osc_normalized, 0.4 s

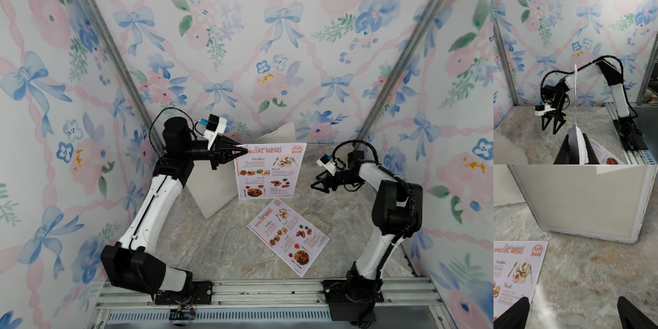R 413 -245 110, 26 75 -61, 78 -53 -33, 80. L 294 79 454, -1 -100 0, -100 1 2, 8. Camera -116 64 885, 64 1 -77, -1 -100 -2

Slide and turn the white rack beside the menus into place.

[0.278, 0.005, 0.051, 0.290, -0.115, 0.007, -0.92, 0.000, 0.000, 0.000, 0.000, 0.000, 0.000, 1.00]
